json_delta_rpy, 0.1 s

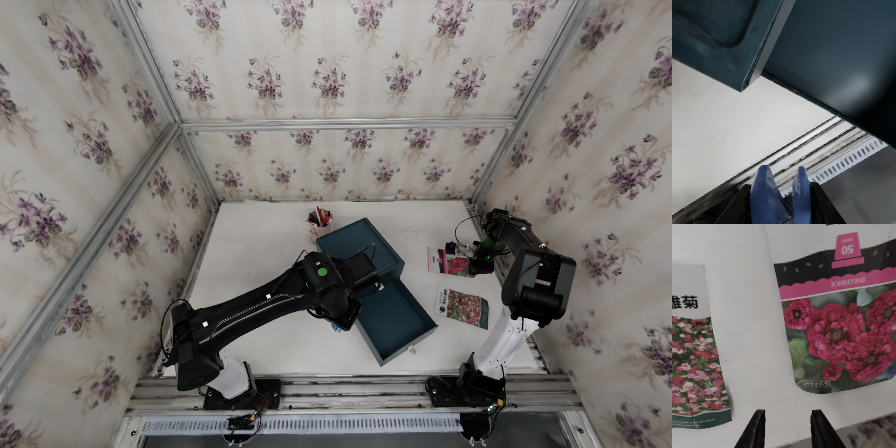R 354 -418 70, 6 2 -100, 93 -35 5, 27. L 133 37 219, 9 -14 -99, -54 -84 7, 32. Camera -133 49 889, 65 0 -76, -1 -100 0

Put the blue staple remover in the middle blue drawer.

{"right": {"grip": 0.32}, "left": {"position": {"x": 0.4, "y": -14.3, "z": -1.4}, "rotation": {"roll": -0.5, "pitch": -0.6, "yaw": -2.5}, "grip": 0.16}}
